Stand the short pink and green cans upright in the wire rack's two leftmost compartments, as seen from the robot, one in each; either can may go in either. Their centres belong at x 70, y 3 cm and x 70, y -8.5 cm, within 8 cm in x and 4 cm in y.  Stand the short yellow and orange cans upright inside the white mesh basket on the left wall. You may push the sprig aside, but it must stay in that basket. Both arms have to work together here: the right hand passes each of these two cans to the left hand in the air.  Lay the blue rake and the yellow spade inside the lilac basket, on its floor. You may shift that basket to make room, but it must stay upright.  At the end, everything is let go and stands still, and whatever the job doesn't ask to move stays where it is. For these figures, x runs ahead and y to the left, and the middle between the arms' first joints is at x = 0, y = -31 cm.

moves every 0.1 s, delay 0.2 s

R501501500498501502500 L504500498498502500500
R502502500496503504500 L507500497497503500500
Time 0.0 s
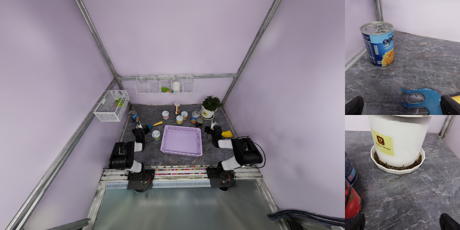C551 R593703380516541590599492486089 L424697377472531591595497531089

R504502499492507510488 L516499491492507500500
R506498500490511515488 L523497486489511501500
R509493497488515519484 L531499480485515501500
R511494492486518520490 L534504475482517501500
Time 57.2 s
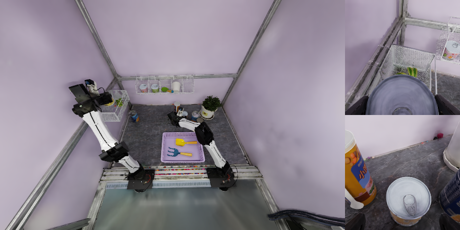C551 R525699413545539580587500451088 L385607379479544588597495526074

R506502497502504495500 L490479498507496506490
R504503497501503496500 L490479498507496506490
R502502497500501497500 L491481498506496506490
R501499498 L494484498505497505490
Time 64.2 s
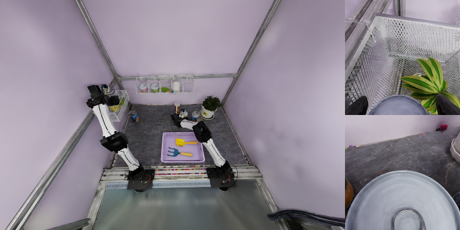C551 R531713420546542579588493453074 L381633396482563576598502522079

R468474482481456505490 L518429461520500505500
R467484475482452504490 L546447467515505502500
R465483471485449505490 L568466475509509500500
R462472465491447508490 L583491485502516499500
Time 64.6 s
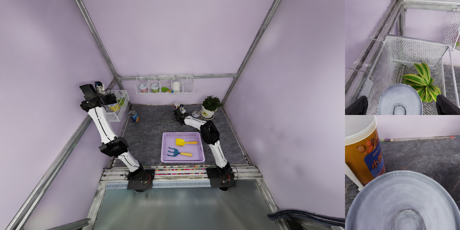C551 R524701415515560579599492487074 L384618388480551583597502522079

R459459461496446512490 L589507492497522499500
R459448455502445515490 L583523496493527502500
R460442452506445517490 L580532498491532504500
R464440445510445519490 L581539497491539506511
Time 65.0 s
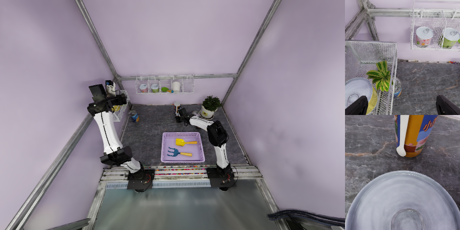C551 R518702403477575563594499535074 L411614384497549587600500503079

R466438442513445521490 L582540493492543507511
R471435436516445524490 L583538486494546506506
R474431433519445527490 L585536481495548505500
R481430430521447529490 L585536474497550503500
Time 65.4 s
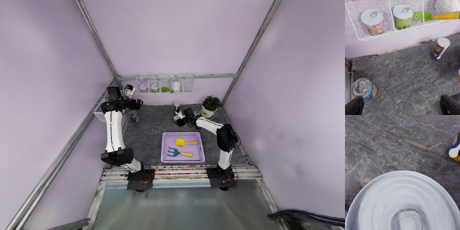C551 R512692386442570541566512574074 L437626385527559576594501465088

R486429429523449531490 L584538469497551501500
R490438440521458528490 L582537461498551499500
R493447452518467524490 L580532455499551496500
R494460470514477518490 L576527447500550493500
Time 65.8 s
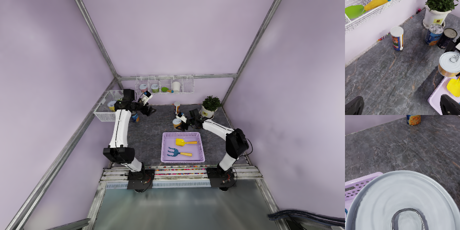C551 R509679366416553515525513596074 L464637378558563552566501425088

R496471482511485514490 L571523443501548490500
R497477489509490511490 L553517450500538490500
R498479492507493509490 L537510459500529491500
R498479493507493509490 L519504474500517493500
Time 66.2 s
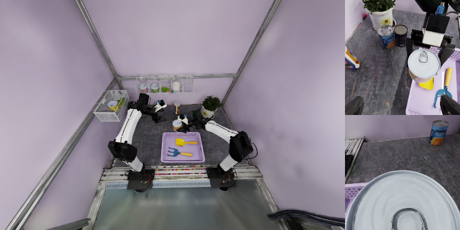C551 R508672359409542503506507600074 L488646365579559517522498402088

R497478494507494509490 L508502483499510495500
R497480494506494508490 L503503489498505497500
R498485495504496506490 L501503491498503498500
R498492497502497503490 L501503491497502499500
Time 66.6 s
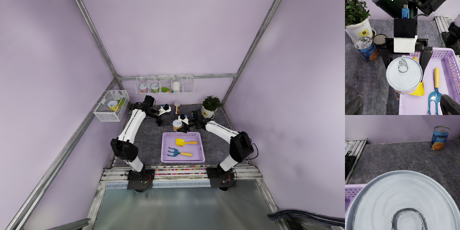C551 R508670358408538501503504600074 L495647359584555504505500400088

R499499499 L500503492497502499500
R500502501 L500501493498502499500
R500503502 L500500494
R500503502 L500500496
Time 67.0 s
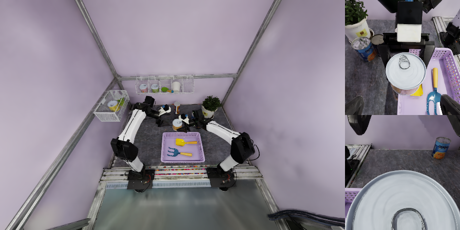C551 R507666357406534499499500600074 L495647358584554502503499400088

R500503501 L500499497
R500503501 L500498499
R500503501
R500503501
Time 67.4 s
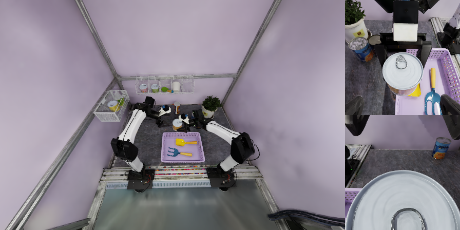C551 R507666357406534499499500600074 L495648357584554500502497400088

R500503501
R500503501
R500503501
R500502502
R500502502
R500501502
R500501502
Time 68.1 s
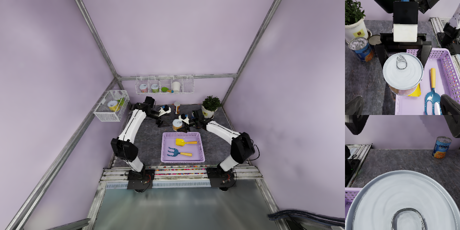C551 R507666356406534499499501600074 L495648357584554500502497400088

R500501502
R499501502
R500500502
hold
R500498501
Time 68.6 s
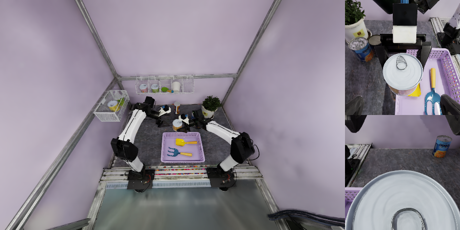C551 R507667357406535499499502600074 L495648357584554500502497400088

R500498501
L503502500
L507505500
L517513500
L524522501
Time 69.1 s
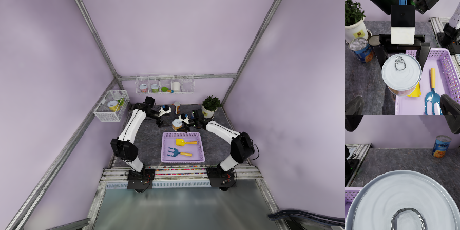C551 R507667357406535499500501600074 L495647357584553500502498400088

L529527504
L529528509500497501500
L524523512501496501500
L520519512501495501500
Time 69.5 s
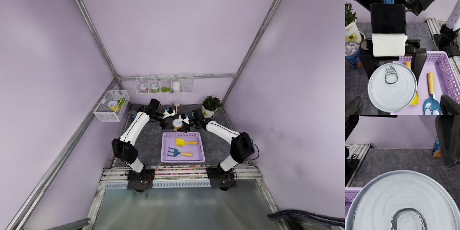C551 R507667357406535499500501600074 L504652354585553497498497400088

L513514512502495501500
L509514511501495502500
R498499498 L503513511501495503500
R498498498 L500512510501496503500
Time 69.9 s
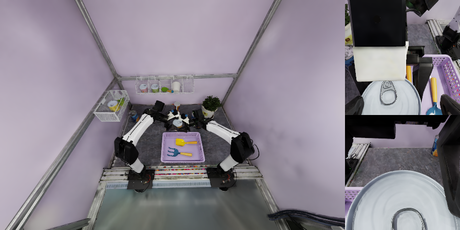C551 R508667358407535500501502600074 L511655354586552497498497400088

R498498498 L499512509501496503500
R498498498 L498512509501496503500
R498498498 L498512509501496503500
R499498498 L498512509501496503500
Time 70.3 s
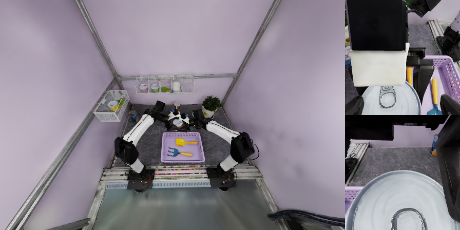C551 R508667358407536500501502600074 L511655354586552498499497400088

R499498498 L498511509501497503500
R499497498 L498509508500497503500
R499496497 L499508506500498502500
R499496497 L499507505
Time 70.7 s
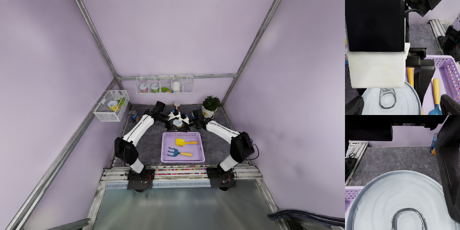C551 R508668358407536501502502600074 L511656355585552499500498400088

R498496497 L499507505
R498496496 L499506504
R498496496 L499506504
R498496496 L498504504
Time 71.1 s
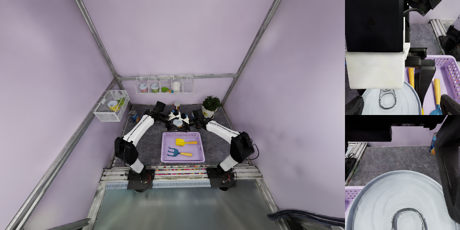C551 R508668358407536501502502600074 L512656355586552499500498400088

R498496496 L497502504
R498496496 L495496503
R498496497 L492490503
R499496497 L487488505
R500497497 L482488507
R501500498 L482490508
R501501498 L484491508
R501501499 L490493507
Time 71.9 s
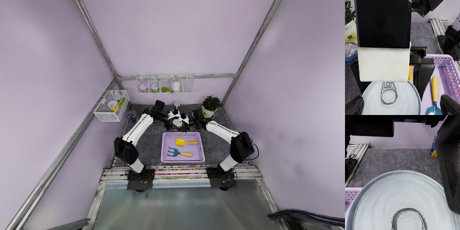C551 R508667358406535500501501600074 L509654355584554499501496400088

R504503504499503498490 L496493499
R505504507499505498490 L500490497501503497500
R505504507499505498490 L500489497501503497500
R505504506499504498490 L500489497501503497500
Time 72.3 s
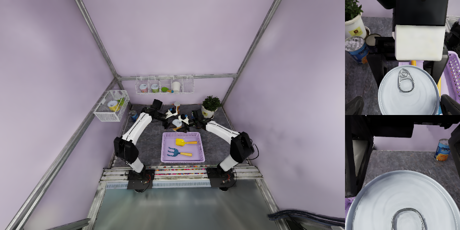C551 R506666356406533496496501600074 L506655358583556502505497400089

R504504505500504498490 L500489497501503497500
R503504505500504498490 L500490496501503497500
R503505504499503498490 L501492496500503497500
R502506503499503498490 L502494495499503497500
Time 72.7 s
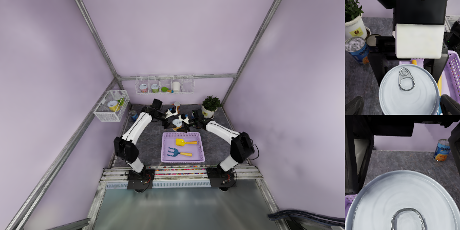C551 R507666356406533497497500600074 L505654358583556502504498400089

R501507503499502498490 L503495495498502497500
R501506502 L502497495498502498500
R501505501 L502499497
R501504500 L501499498
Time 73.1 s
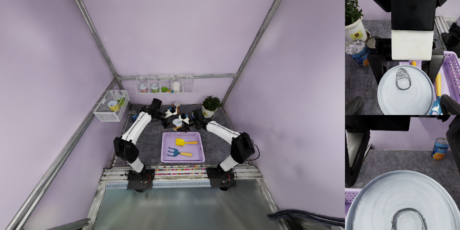C551 R507666357406534500499500600074 L505653358584555501502499400089

R500503499
R500503499
hold
hold
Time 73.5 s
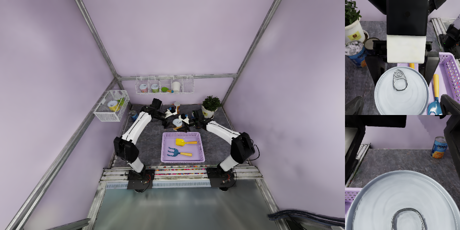C551 R507667357406534500500500600074 L505653357584554500502497400089

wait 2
L502502500
L503504501
L507508501
L510513502
L512516502
L514519500
L512515501
L509513502
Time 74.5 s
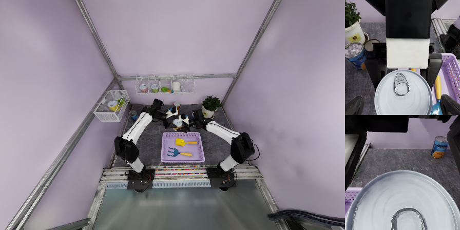C551 R507667357406534500500500600074 L508654358585553500500498400089

L505511503500497502500
L502511502500497502500
L501511502499497503500
L501508501500498502500
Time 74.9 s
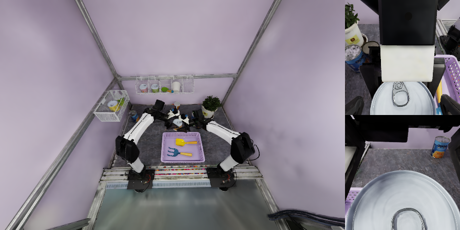C551 R507667357406534500500500600074 L510655357586552499500498400089

L501507501500498502500
L501507501500498502500
L500506500
L500503500
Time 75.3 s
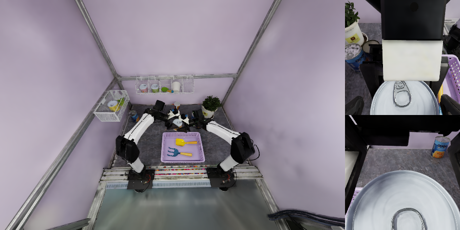C551 R507667357406535500500500600074 L511657358585552500501498400089

hold
hold
L499498499
L499498498
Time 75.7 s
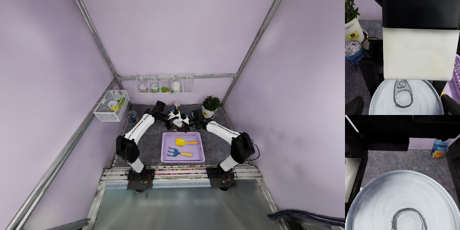C551 R507667357406535500500500600074 L511658358584554501502498400089

L499498498
L499497498
L499497499
L500497499
L500498499
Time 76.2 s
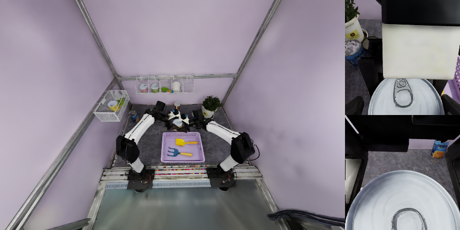C551 R507667357406535500500500600074 L511659358584554501502497400089

hold
hold
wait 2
L500500500500500500472
L500499500500500500472
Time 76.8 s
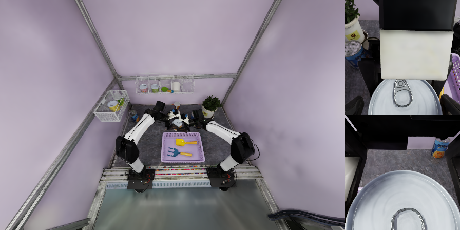C551 R507667357406535500500500600074 L510658358584554501502498400089

L500499501500500500484
L500499501500500500487
L500499501501500500487
L500499501500500500487
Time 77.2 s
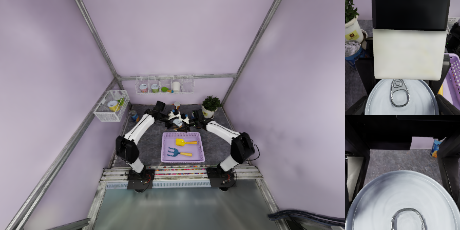C551 R508667357406535500501500600074 L511658357584554500502497400074

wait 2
R500500500499500500515
R500500500499500500515
R500500500499500500512
L502497501
R500501502 L502496502
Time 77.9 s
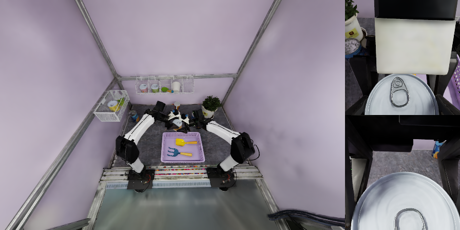C551 R508666357406534499499501600088 L510659357584555500503496400074

R500501502 L502496502
R507502503 L496492502
R514502504 L490489502
R532502503500503498500 L473480503501499499490
R549502501500504497500 L458473503500498499490
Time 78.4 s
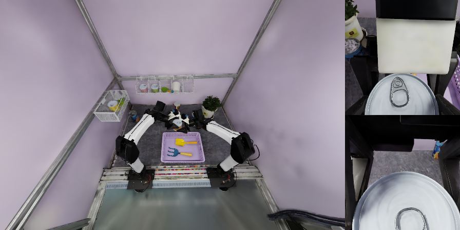C551 R508666357406534499500501600088 L510658358583555501503498400074

R560504498497514491500 L443464506500490500490
R563505494494523485500 L436459507499483500490
R561510492492532481500 L432458504499475500490
R561515495490539478500 L430453500500470501490
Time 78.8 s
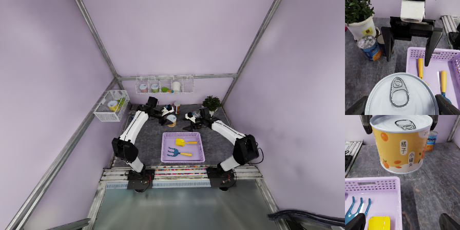C551 R523667361408537510511501599088 L496650363582556510512501401074

R563522497488543479500 L429450497501465501490
R567525500487547480500 L427450498501462502490
R558524500489540485500 L426455501500459501490
R548520500491533488500 L425459504499456500490
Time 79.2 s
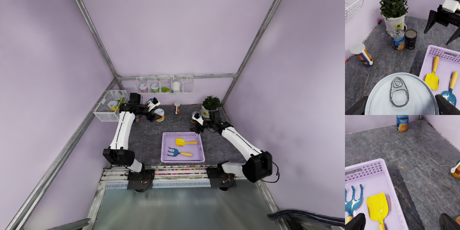C551 R539666359423552537543500590088 L473635366574555537542504409074

R532516501493522492500 L425460509500454497490
R520513500495514494500 L425459511502452496490
R513511499496508496500 L424455513506452494490
R510509498497505497500 L422451515509452493490
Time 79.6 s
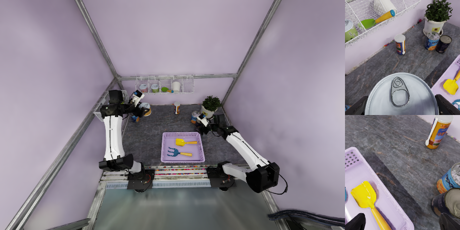C551 R551669359442562553567500574088 L447620369548554569580505440074

R508507497498504498500 L418450515512453493490
R507506497498504498500 L414451515513455493490
R505505497498503498500 L408465513511459494490
R503502498 L404475510509462495490
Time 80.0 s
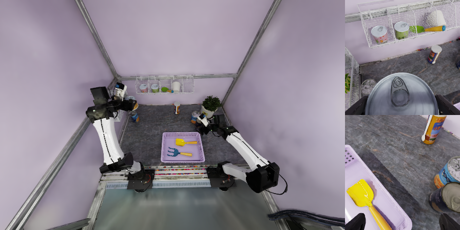C551 R552671359444563553569500572088 L428607371520547586597503476074

L405487504505468498490
L409492500504473500490
L429495497503480502490
L448497495502485502490
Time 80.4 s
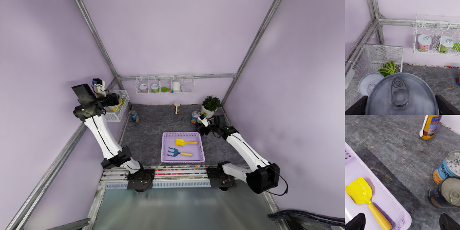C551 R553672358446565554571500571088 L400602372491543590599497512074

L472494497503491503490
L484490499504495503490
L489490499504496503490
L490489500504496503490
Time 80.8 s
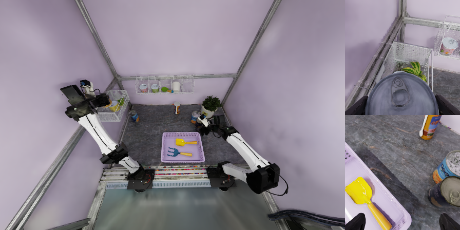C551 R553672358446565554571500571088 L386604371480544587597496524074

L491489500504496504490
L491490500504496503490
L491491500503497503490
L492493500502497503490
L495495500502498503490
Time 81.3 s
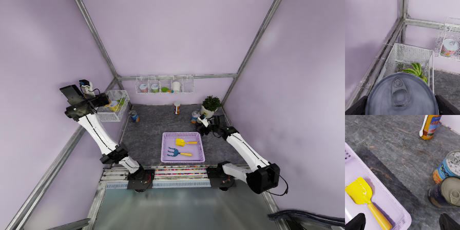C551 R553672358446565554571500571088 L385603371478543588597497526074

L497498502
L498500502
hold
L502500499
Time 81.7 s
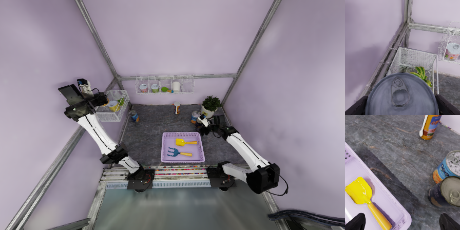C551 R553672358446565554571500571088 L383601371475541588596499527074

L502500499
L502500499
L502500499
L502500499
L502500499
L502501499
L502501499
hold
L502497499
L502497499
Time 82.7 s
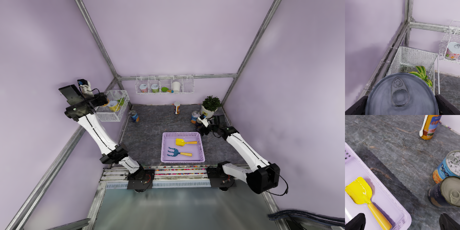C551 R553672358446565554571500571088 L383602372476542588596498528074

L502497499
L502497499
L501498499
hold
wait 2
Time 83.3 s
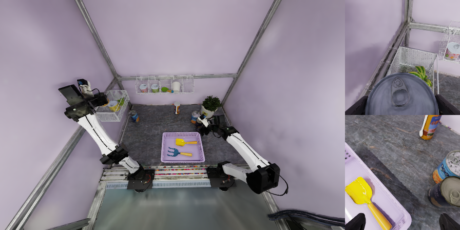C551 R553672358446565554571500571088 L383602371475541588596499528074

L500506500498501500490
L500512500496501499490
L500529499491502499490
L501544497486503499490
L500552498481504499490
L499551499479505500490
L498548500477506501490
